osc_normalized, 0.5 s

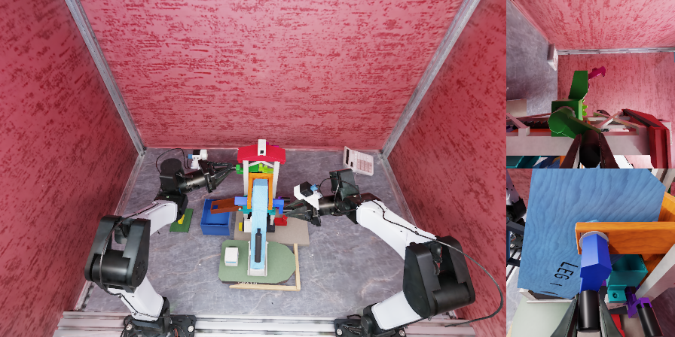R 298 -73 198, 4 93 -36, 100 -4 1, 19. L 417 122 260, 47 -88 -1, 1 -1 100, 18. Camera -122 37 898, 65 1 -76, 2 -100 1

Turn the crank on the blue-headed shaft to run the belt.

[-0.065, -0.001, 0.049, -0.009, -0.005, 0.001, 0.66, 0.000, 0.000, 0.000, 0.000, 0.000, 0.004, 1.00]
